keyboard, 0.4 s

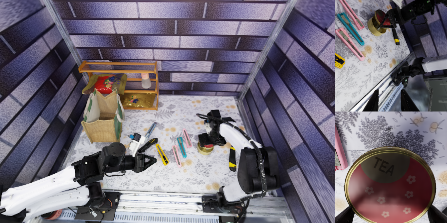R 232 769 390, -3 99 11, 99 1 13, 90. L -69 627 241, 85 46 27, 53 -73 -42, 28. Camera 849, 0 77 63, 100 0 0

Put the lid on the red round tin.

R> x41
